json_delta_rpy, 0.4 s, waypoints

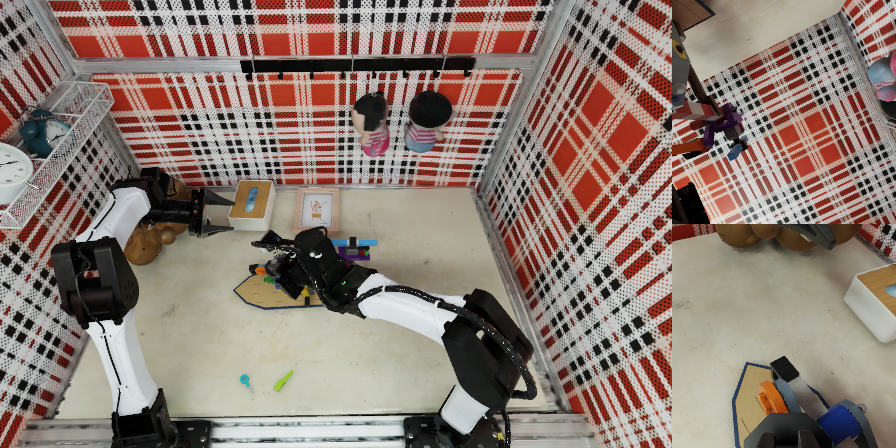R 310 73 202, 49 73 -48, 86 -50 11, 12. L 448 197 219, 15 -94 -31, 90 0 44, 58. Camera -133 -64 879, 64 0 -77, -1 -100 -1

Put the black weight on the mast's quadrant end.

{"right": {"position": {"x": 28.1, "y": 5.1, "z": 43.7}, "rotation": {"roll": 5.7, "pitch": -6.5, "yaw": -2.8}, "grip": 0.00}, "left": {"position": {"x": -0.3, "y": 0.5, "z": 0.4}, "rotation": {"roll": -0.1, "pitch": 0.1, "yaw": 0.3}}}
